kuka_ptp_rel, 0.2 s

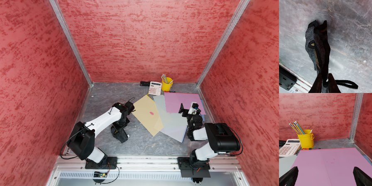R joints 0 90 12 76 6 4, 367 -323 148, 99 -11 -4, -11 -99 -3, 91. L joints -34 87 63 -70 -7 -74, 208 188 101, 1 14 -99, 63 -77 -10, 9. Camera -127 60 897, 64 0 -77, 0 -100 1

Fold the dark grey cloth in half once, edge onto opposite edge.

L: GRIP(0.0)
